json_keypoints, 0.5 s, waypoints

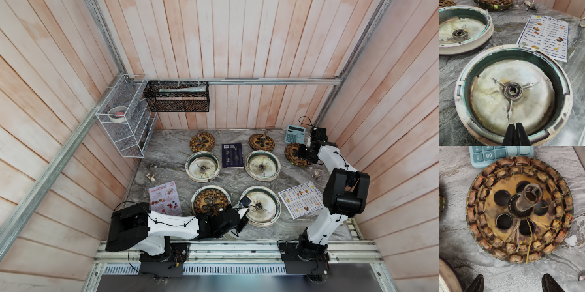R 442 -395 117, 48 -7 -87, -40 -90 -15, 49. L 140 -60 122, 52 -71 -48, -79 -61 4, 0. Camera -138 49 907, 64 1 -77, 0 -100 -2
{"right": {"points": [383.5, -386.8, 221.6, 455.5, -363.3, 122.3, 427.7, -426.0, 111.5]}, "left": {"points": [77.1, 24.7, 179.7, 132.1, -66.0, 122.8, 147.9, -53.8, 122.0]}}

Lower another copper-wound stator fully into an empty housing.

{"right": {"points": [409.4, -404.0, 241.8, 490.6, -386.8, 148.3, 459.6, -448.7, 136.4]}, "left": {"points": [72.5, 24.3, 162.2, 128.7, -61.2, 98.7, 144.2, -48.7, 98.7]}}
